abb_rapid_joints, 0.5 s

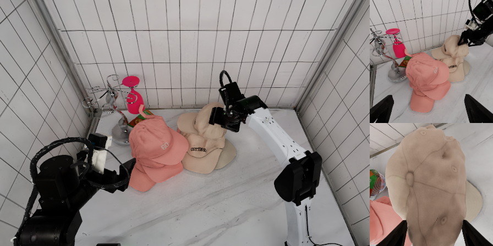R joints 24 123 125 -62 0 37, 477 -87 207, 44 20 -87, -15 -94 -30, 72. L joints 0 41 71 -53 20 8, 215 246 384, 86 -35 -38, -38 -93 0, 91. Camera -96 61 903, 64 0 -77, -1 -100 0
T_ROB_R: MoveAbsJ [23.8,123.1,124.8,-62.0,0.3,37.1], vmax, fine, tool0;
T_ROB_R: g_MoveTo 71.9;
T_ROB_L: MoveAbsJ [-0.1,40.7,70.9,-53.5,19.9,8.0], vmax, fine, tool0;
T_ROB_L: g_MoveTo 91.3;

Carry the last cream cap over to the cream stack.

T_ROB_R: MoveAbsJ [23.8,122.7,123.0,-61.0,0.6,36.9], vmax, fine, tool0;
T_ROB_R: g_MoveTo 70.3;
T_ROB_L: g_MoveTo 91.1;
